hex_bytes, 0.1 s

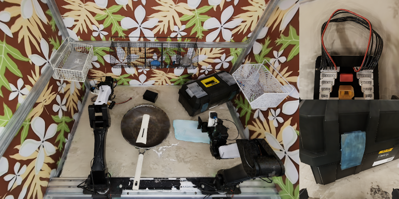R 366 777 475, 3 23 97, 100 -9 -1, 95. L -351 860 676, -48 86 18, 34 -1 94, 95. Camera 887, 0 78 63, 100 0 0

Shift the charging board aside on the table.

8008008008008008000007FB8007FF800800800000
